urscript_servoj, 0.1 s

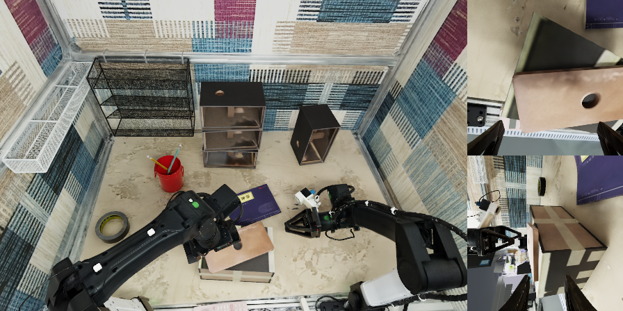R joints 2 86 38 -30 -75 7, 227 -132 116, 1 97 -24, 8 -24 -97, 37. L joints -51 78 72 -74 4 -68, 158 98 163, 5 -18 -98, 29 -94 18, 93. Camera -118 92 888, 64 -7 -77, -7 -100 3
servoj([0.0424, 1.4939, 0.6587, -0.5241, -1.3170, 0.1194]) # right
rq_move(154) # right
servoj([-0.8866, 1.3671, 1.2599, -1.2844, 0.0638, -1.1862]) # left
rq_move(0) # left

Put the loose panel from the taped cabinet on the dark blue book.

servoj([0.0491, 1.5016, 0.6614, -0.5667, -1.3571, 0.0990]) # right
rq_move(156) # right
